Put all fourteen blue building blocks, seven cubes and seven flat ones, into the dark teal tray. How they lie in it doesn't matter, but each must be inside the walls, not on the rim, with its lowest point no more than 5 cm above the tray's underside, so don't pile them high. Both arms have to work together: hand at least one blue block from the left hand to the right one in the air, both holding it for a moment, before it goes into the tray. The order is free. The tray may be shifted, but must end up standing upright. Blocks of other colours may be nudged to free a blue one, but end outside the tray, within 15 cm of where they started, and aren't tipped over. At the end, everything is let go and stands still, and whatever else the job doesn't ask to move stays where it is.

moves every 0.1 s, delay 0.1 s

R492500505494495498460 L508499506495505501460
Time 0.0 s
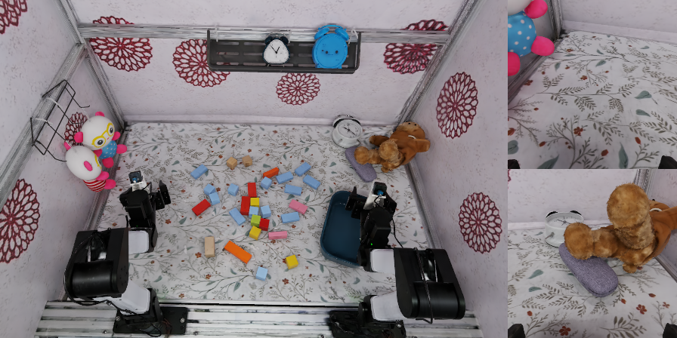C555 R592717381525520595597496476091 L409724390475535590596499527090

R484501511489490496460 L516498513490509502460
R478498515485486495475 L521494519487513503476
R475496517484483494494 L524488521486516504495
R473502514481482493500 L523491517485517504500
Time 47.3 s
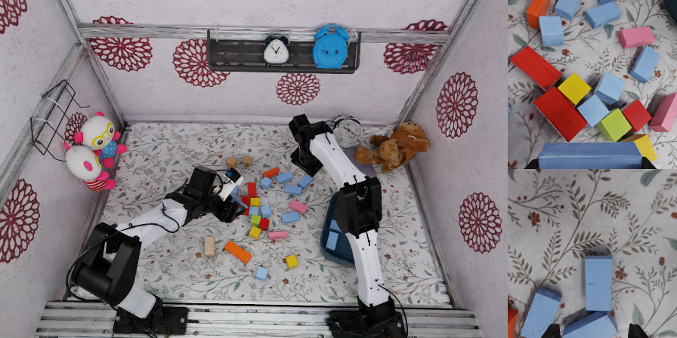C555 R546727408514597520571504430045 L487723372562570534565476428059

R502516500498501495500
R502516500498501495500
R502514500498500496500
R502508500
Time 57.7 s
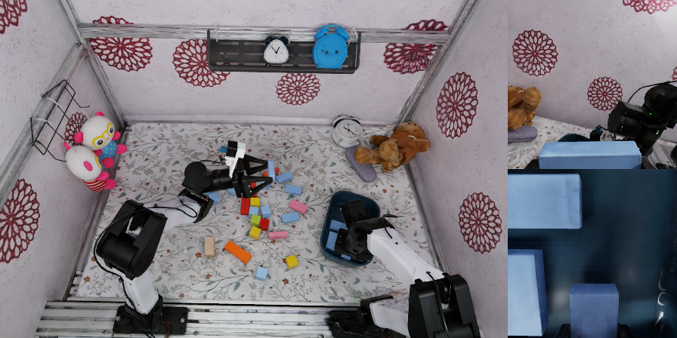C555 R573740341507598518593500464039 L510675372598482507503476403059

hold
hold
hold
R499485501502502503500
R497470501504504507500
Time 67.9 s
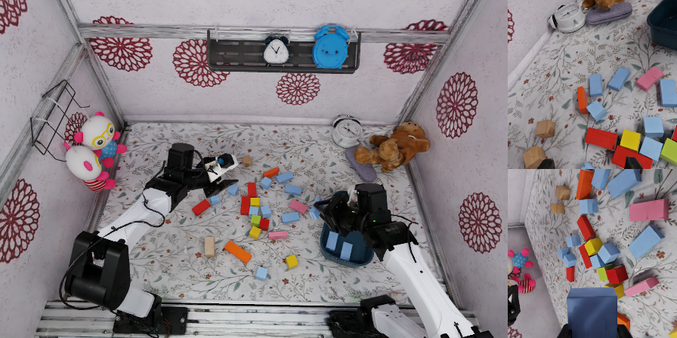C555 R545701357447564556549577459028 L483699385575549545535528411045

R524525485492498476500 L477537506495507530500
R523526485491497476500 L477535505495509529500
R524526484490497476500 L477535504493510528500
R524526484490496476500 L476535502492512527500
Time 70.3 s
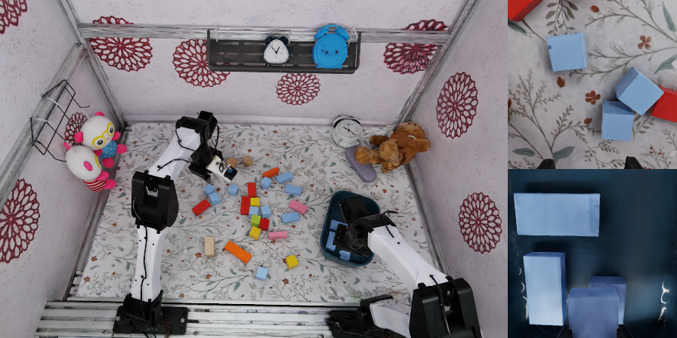C555 R571736343506598521594502466028 L463728402514599501447508415045

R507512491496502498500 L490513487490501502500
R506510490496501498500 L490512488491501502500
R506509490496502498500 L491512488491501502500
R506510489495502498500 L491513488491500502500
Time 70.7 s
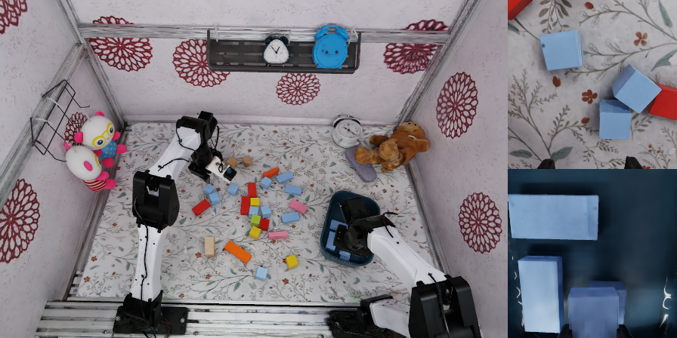C555 R571737343506597522594502465028 L462728401513599499446506416045

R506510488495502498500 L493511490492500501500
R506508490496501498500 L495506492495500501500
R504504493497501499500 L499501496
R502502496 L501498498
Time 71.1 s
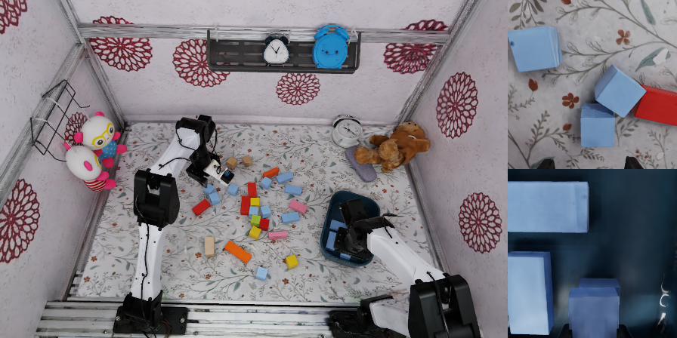C555 R573739341507598519594500465028 L460731399511599492446499416045

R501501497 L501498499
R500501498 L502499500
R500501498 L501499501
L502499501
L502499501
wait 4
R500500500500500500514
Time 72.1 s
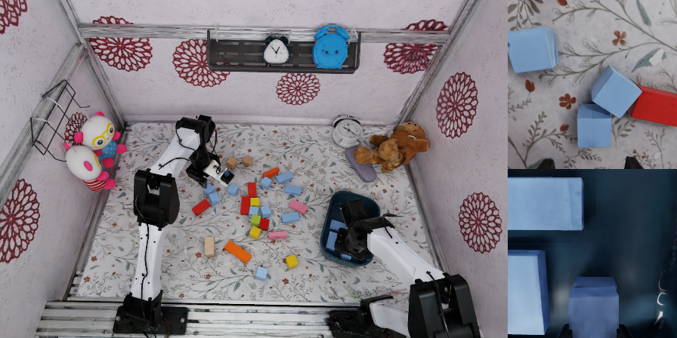C555 R573739341507598518593500464028 L460731399511599492446499416045

R500500500500500500512
R500500500500500500507
hold
hold
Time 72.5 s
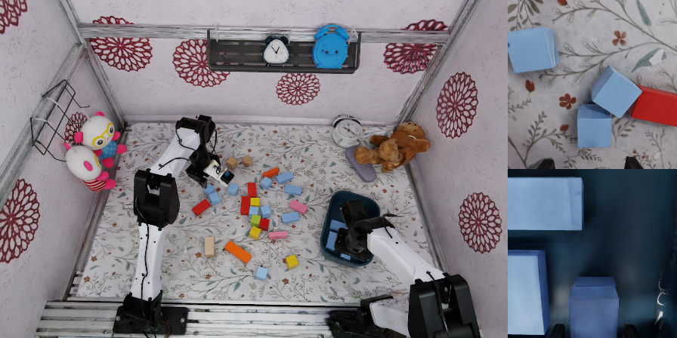C555 R573739341507598518593500464039 L460731399511599492446499416045

hold
R500483500500499500500
R500466500500497500500
R495455508502489501500
R491451516504482501500
R485463519502476501507
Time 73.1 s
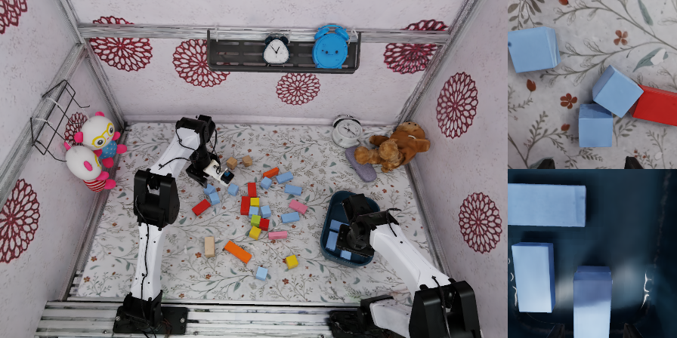C555 R572729343507598520596499471039 L460731399511599492446499416045

R482474521500473501507
R478484523499471502505
R476487526500470502500
R475487528501470503500
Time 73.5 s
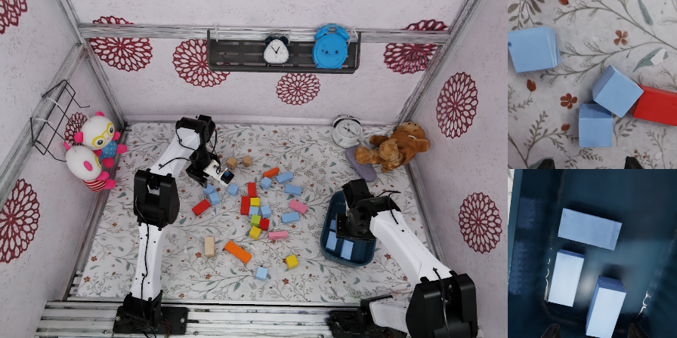C555 R569724349503598519600499491045 L460731399511599492446499416045

R473488529502469503500
R473489529503469503500
R472491529503468503500
R472490530504468504500
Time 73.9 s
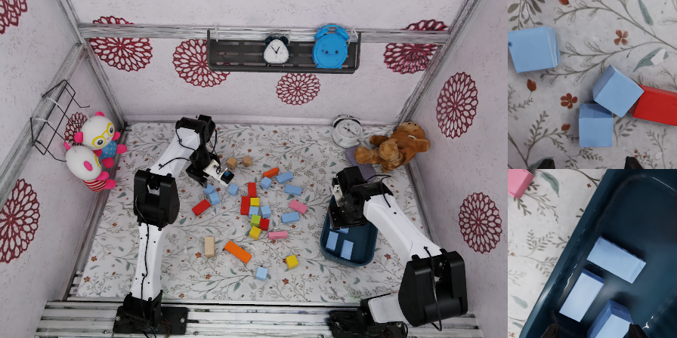C555 R565723357498598517598499518045 L460731399511599492446499416045

R472490531504468504500
R472490530504469504500
R471491530504468505500
R471491528503468505500
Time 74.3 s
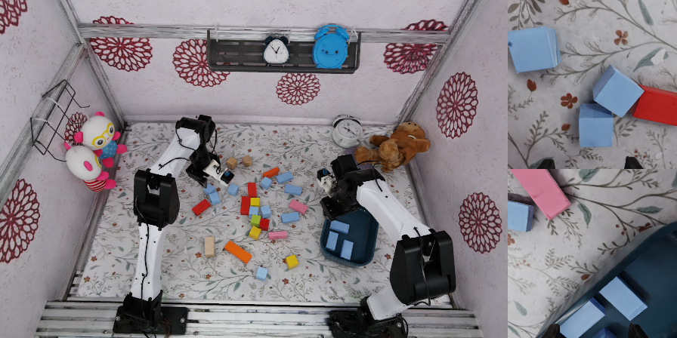C555 R560722366492598516590500544045 L460731399511599492446499416045

R471492527503468504500
R471492526502468504500
R470492526502468504500
R470493525501468504500
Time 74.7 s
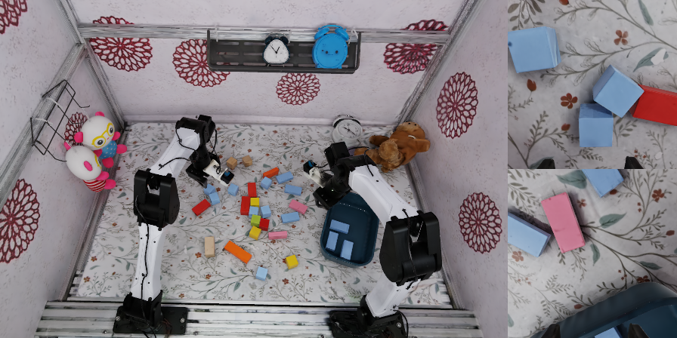C555 R554722376486598515574500567045 L460731399511599492446499416045

R470493524501468504500
R469495524500468504500
R468496524500469504500
R467501526500470504500
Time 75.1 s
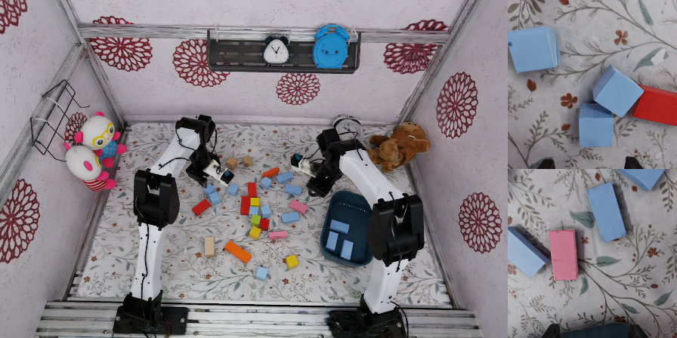C555 R548721386482598512553499585045 L460731399511599492446499416045

R467504523499472504500
R473504515498477504500
R478508508498485504500
R483511501498490504500
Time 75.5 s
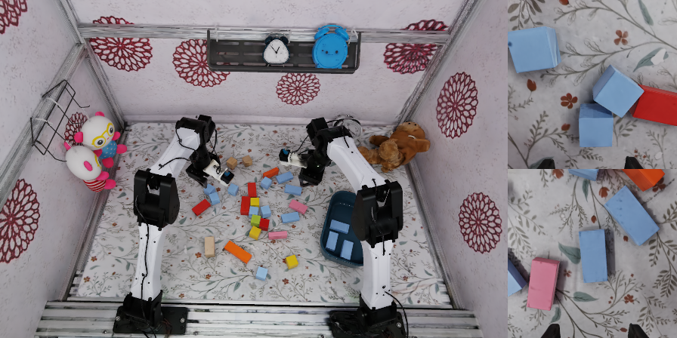C555 R541724397479597508530499595045 L460731399511599492446499416045

R484512501498494504500
R483512503499495504500
R483512505499496504500
R483509506500497504500
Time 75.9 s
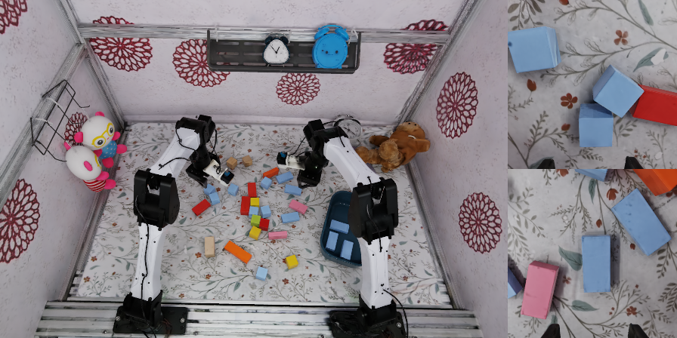C555 R541728397479598505528501596045 L460731399511599492446499416045

R484506506501497505500
R484504506501498505500
R484504506501498505500
R484506505500498504500
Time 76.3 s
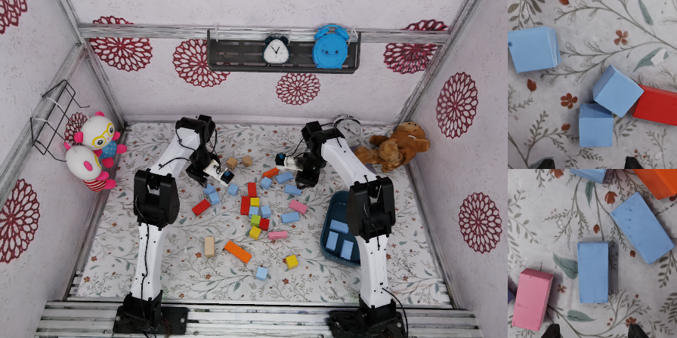C555 R540731398479598505527501596045 L460731399511599492446499416045

R485504504500498504500
R485500503501498505500
R486497503501498505500
R487497502501498505500
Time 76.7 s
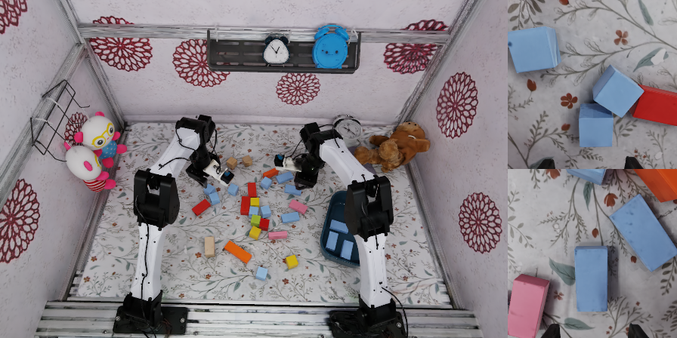C555 R539733398479598504527501596045 L460731399511599492446499416045

R487497501501498504500
R487497501501498504500
R489497501500498504500
R492497501500499503500
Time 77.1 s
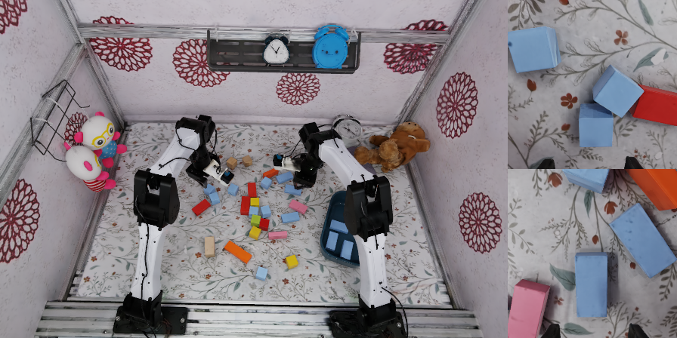C555 R537732399477597505525501597045 L460731399511599492446499416045

R496499501
hold
R501502499
R501502499
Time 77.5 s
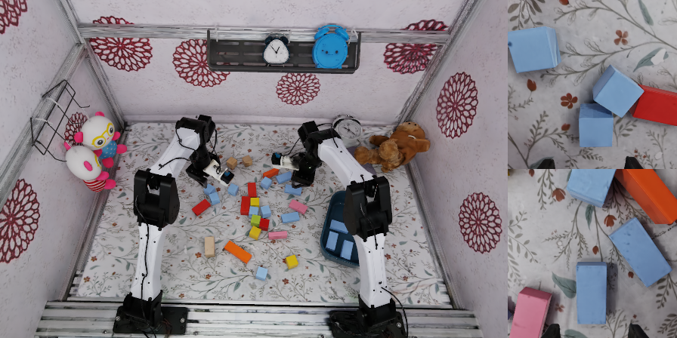C555 R536731399475597505525501597045 L460731399511599492446499416045

hold
hold
hold
R500510499 L497509499
R499519498 L495517498
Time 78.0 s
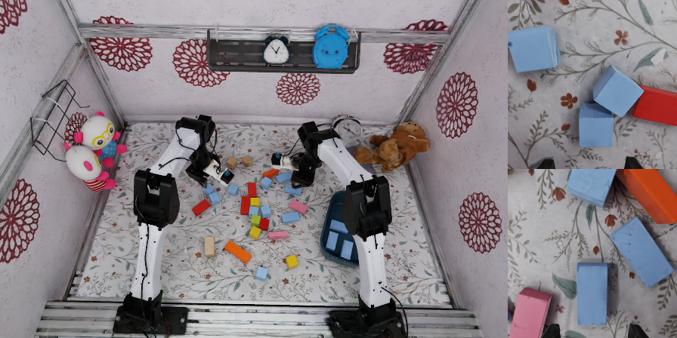C555 R536732399475597505525501597045 L460731399511599492446500416045

R499521498 L496519497
R499522498 L497518499
R498519501 L498515503
R499518501 L497515502
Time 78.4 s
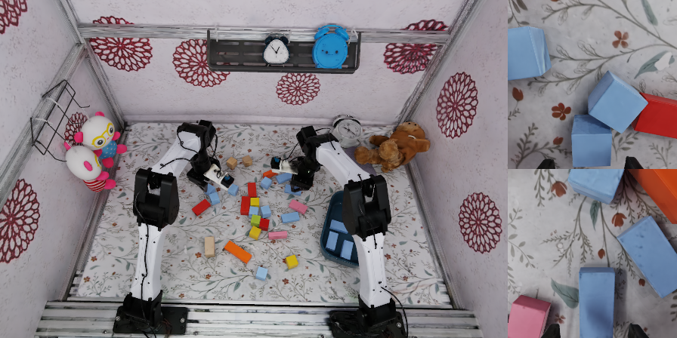C555 R535737399475597504525502597045 L460737398511599491446499416045

R500518500 L497514500
R500514500 L497511500
R500513500 L497510500
R500512500 L497510499
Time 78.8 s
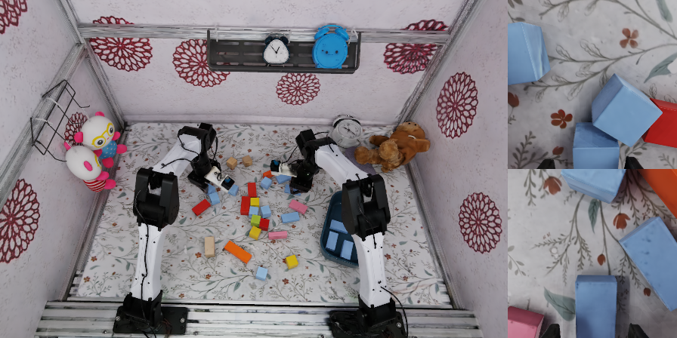C555 R535741399475597505524502597045 L460740399511599492446500416045

R500514499 L497512497
R500515498 L496513497
R500513498 L497510498
R500509498 L497508498
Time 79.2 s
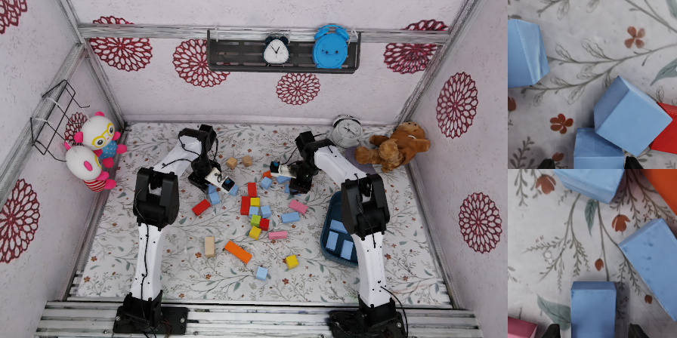C555 R535743399475597505524501597045 L460742399512599493446500416045

R501506498 L496507497
R501506498 L496507496
R501506497 L496507496
R501505497 L496506496
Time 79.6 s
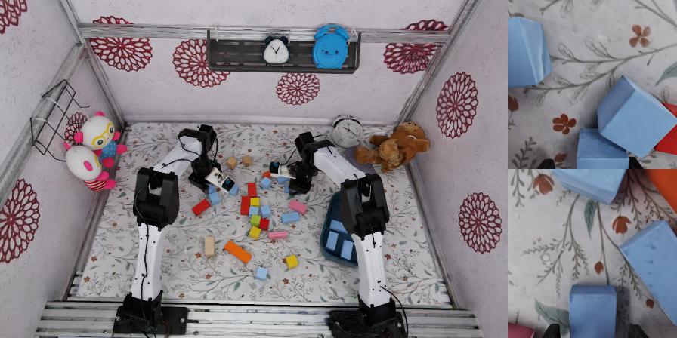C555 R535744399475597505524501597045 L460743399512599493446501416045

R501504498 L496505497
L497504498
L498502499
hold
